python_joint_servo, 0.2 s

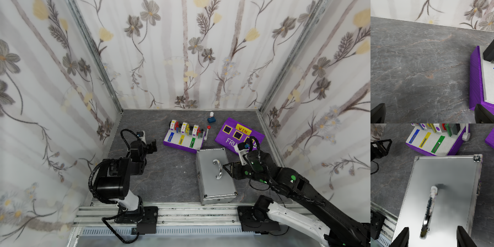R joints 47 40 50 -52 1 36, 161 -140 237, 51 52 -69, 29 -86 -42, 53. L joints 1 91 22 45 4 -7, 389 301 93, 91 -6 -41, -1 -99 11, 97. Camera -127 73 901, 63 -1 -77, -1 -100 1
right.servo_j([0.813, 0.692, 0.880, -0.906, 0.022, 0.631])
right.gripper.move(0.053)
left.servo_j([0.024, 1.592, 0.391, 0.787, 0.070, -0.115])
left.gripper.move(0.097)

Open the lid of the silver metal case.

right.servo_j([1.023, 0.703, 0.904, -0.940, 0.274, 0.935])
right.gripper.move(0.054)
